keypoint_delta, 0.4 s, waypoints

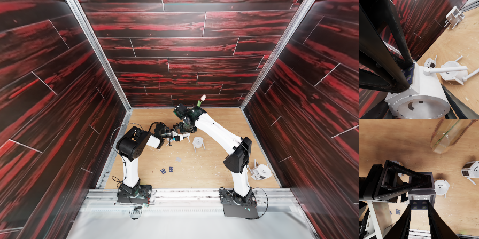R 42 599 387, -5 96 29, 99 2 11, 32. L 41 647 416, 99 1 17, 9 81 -58, 72. Camera 795, 0 78 63, 100 1 0

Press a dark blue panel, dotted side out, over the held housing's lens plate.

R502494502505497507491498505 L500499501496465522504531474
